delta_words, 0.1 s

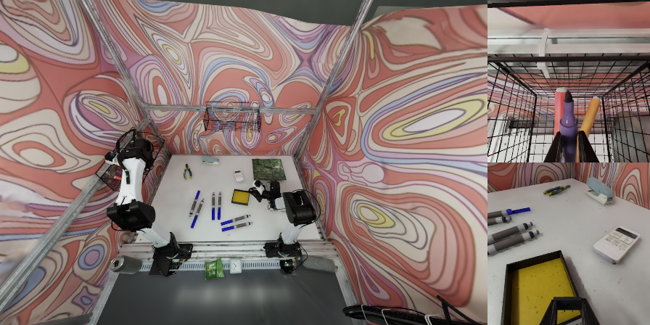R 71 838 475, -84 32 44, 47 2 88, 24. L -584 584 419, -83 56 -3, -2 2 100, 14. Camera 921, 2 75 66, 100 -3 0

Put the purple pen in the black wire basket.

R left 6 up 1 near 1 tipaway 0 close 24 L right 0 tipaway 0 open 13
